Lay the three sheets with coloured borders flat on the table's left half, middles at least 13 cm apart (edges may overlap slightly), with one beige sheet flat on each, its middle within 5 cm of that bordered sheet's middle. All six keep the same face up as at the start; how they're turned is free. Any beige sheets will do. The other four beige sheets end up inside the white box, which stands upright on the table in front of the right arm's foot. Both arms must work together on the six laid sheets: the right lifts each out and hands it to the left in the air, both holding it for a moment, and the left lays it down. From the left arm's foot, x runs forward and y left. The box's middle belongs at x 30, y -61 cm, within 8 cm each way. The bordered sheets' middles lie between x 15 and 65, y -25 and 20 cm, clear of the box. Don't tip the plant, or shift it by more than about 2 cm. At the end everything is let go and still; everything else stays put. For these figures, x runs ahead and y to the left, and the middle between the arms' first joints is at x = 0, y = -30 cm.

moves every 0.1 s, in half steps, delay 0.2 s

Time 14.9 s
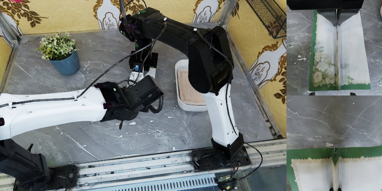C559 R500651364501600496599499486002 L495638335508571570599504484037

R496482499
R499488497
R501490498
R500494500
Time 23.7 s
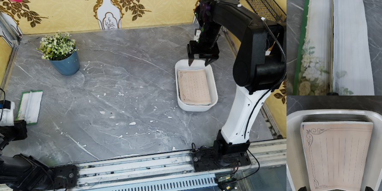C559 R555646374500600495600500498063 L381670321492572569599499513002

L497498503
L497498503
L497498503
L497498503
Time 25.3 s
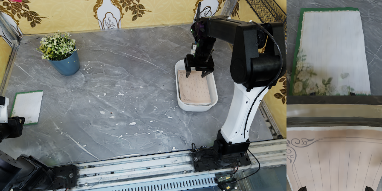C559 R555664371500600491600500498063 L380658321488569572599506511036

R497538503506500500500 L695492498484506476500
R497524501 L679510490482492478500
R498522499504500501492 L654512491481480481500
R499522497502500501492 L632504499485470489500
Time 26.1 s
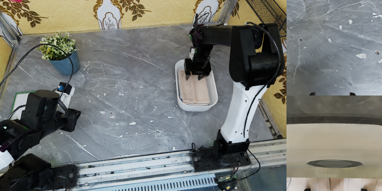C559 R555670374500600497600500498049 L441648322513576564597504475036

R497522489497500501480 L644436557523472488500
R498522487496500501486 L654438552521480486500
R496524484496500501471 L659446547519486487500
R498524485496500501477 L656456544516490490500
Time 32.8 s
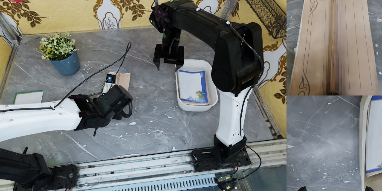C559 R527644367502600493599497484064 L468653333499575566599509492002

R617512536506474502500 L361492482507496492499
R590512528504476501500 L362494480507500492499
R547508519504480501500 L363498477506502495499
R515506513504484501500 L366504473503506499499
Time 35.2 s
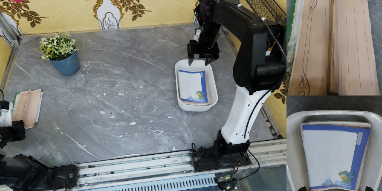C559 R555645374500600496600500498064 L380669320490572568599501513003

L505496504
L503496505
L501496504
L501496504
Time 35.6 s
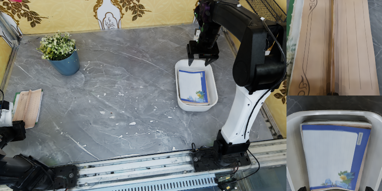C559 R555646374500600496600500498064 L380669320491572569599500513003

L499496502
hold
hold
hold
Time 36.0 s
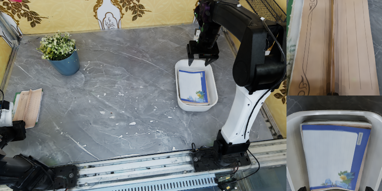C559 R555646374500600496600500498064 L381669320492572569599500512003

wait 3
R500526500 L497498501501500503535
R500550500 L497498501501500503535
R499596497 L499466497501502503522
R499628496 L500436494
R497620501 L528394492501508503500
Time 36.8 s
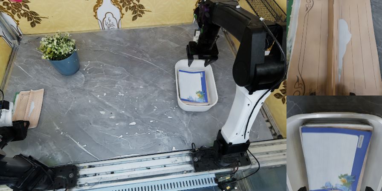C559 R555649374500600496600500498064 L381669320492571569599500512036

R496598511506500502500 L559374493499510497500
R495568515511500504500 L622410498495512490500
R498558506510500503500 L669456502489512482500
R498540499506500502500 L687498499484504478500
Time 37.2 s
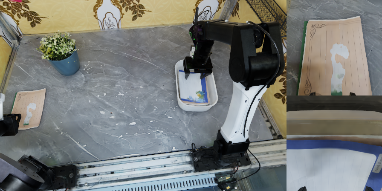C559 R555667372501600492600499498064 L384650321489566574599509508036

R498526499 L669516494479492481500
R499520497501500503492 L645518497478478485500
R499522497501500503492 L622508506483466493500
R499522497501500503485 L606490522494458500500
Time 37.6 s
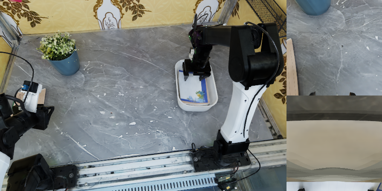C559 R555670373501600495600499498063 L420643324512567574598504481036

R500522494499500502489 L606466543506454502500
R500522492499500502483 L615446563517456499500
R500522487497500501488 L631436570525462493500
R500524487497500501481 L644436568526470491500
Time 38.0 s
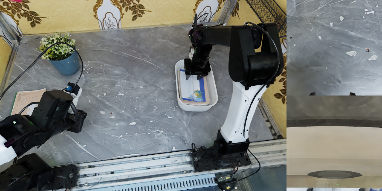C559 R555670374500600497600500498044 L447648321512578561597504476036

R500524485496500501486 L652440564524478489500
R501524484496500501471 L658446559522484490500
R501524482496500501477 L657458553518488491500
R501524482494500500493 L627470543516490495500
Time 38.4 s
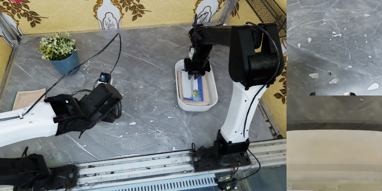C559 R555670375500600498600500498015 L473643328509576564598505480036

R501524482494500500500 L598478536514490496500
R501498482494502500500 L546484527513488500500
R501470482494504500500 L516486522512488502500
R501418482494506500499 L497490516511488504500
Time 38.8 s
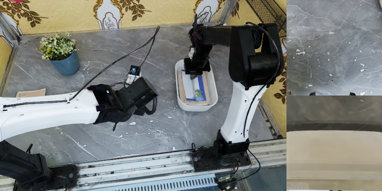C559 R555670375500600499600500498002 L493641332512574566598502479036

R500368487496508501499 L493490515511490505500
R461354484500510500499 L493490515509490505500
R423360470500512500499 L496492513509492505500
R378416448496512501499 L496492513509492505500
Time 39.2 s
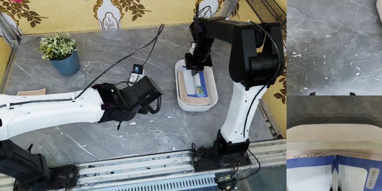C559 R554660376500600497600500496002 L496640333512573567598501481036

R359462440492516500499 L495496509507494504500
R354490443490520499499 L496498505
R355498455494524500499 L497498503
R357506468494524500499
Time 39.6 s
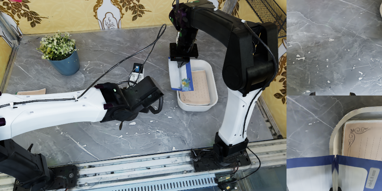C559 R533647372500600499600500497002 L496639335508571570599504484036

R361510468494526498499
R389508474494524498499
R419504477496522499499
R465502483494518498499
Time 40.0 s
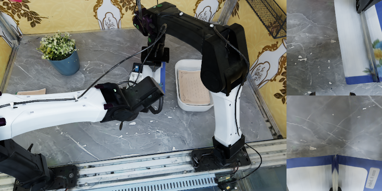C559 R507647367500600499600500492002 L495639335508571570599505485036

R497500491494514498499
R511502493494510498499
R510502495496508499499
R508502496496506499499
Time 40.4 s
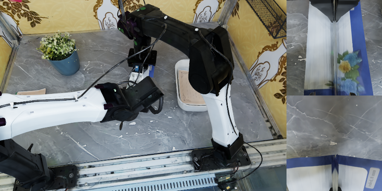C559 R498647365500600498599500487002 L495639335508571570599505485036

R508502496496506499499
R508502496
R507502498
R505502497
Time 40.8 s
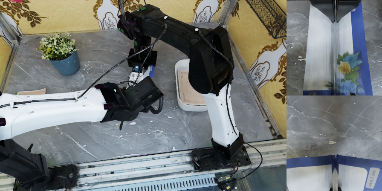C559 R499647364500600498599500485002 L495639335508571570599505485036

R503502499
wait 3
L502512507496502499500
L502522513
L504532516494502500500
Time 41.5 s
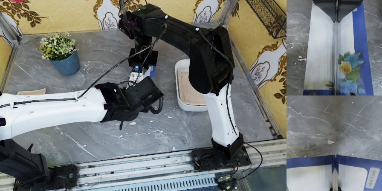C559 R499647364500600497599500484002 L495639335508571570599504485036

L502536521493502502500
L499526516
L501514511
L502502507501502498486
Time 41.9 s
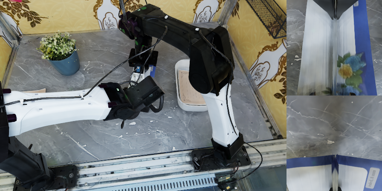C559 R499648364500600497599499484002 L496643337507573568599505484036

L501502504501502498486
L498502506501502498482
L498502506500500500489
L496504505500500500483
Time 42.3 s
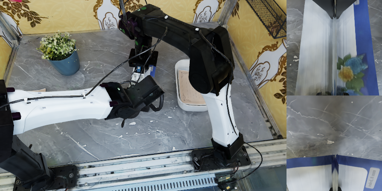C559 R499648364500600497599499484002 L496644337508573568599505484020

L497504501500500500488
L496504501
L496504501
L496504501
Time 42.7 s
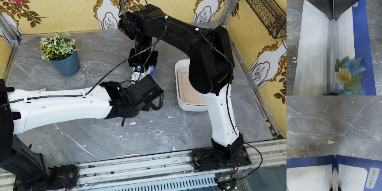C559 R499648364500600497599500483002 L496644338508573568599504483002

L496504501
L496504499
L494502498
R501500498498498499540 L494502498
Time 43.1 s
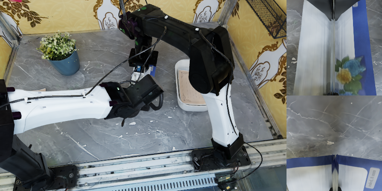C559 R499648365500600497599499483002 L497644338509573568599504483002

R501498496498498499540 L496502499
R501498498500498500540
R497498503502500501524
R497482503502500501516 L501512498
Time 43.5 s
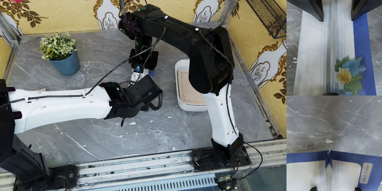C559 R500648364501600496599498484044 L496644338508573568599504483002

R496468505 L503526499
R526470510 L473530494500496500499
R556480515502496501500 L448524492501494498499
R611492520502492501500 L400516486503488497499
